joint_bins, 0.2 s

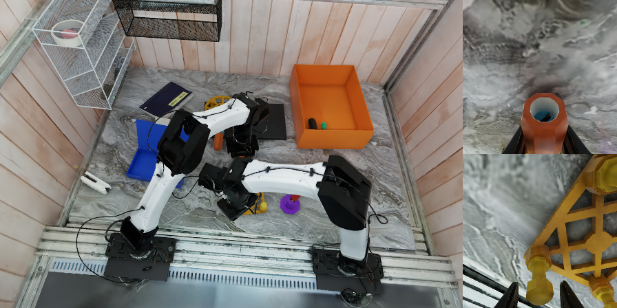R joints 71 112 81 -60 3 27, 125 27 49, 3 -3 -100, 68 -73 4, 39. L joints -38 135 111 -73 8 -49, 321 24 24, -18 -2 -98, 19 -98 -1, 29. Camera -186 33 894, 52 3 -85, 7 -100 1

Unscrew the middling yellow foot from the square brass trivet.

127 119 128 121 127 128 110 129 128 128 128 128 129 53
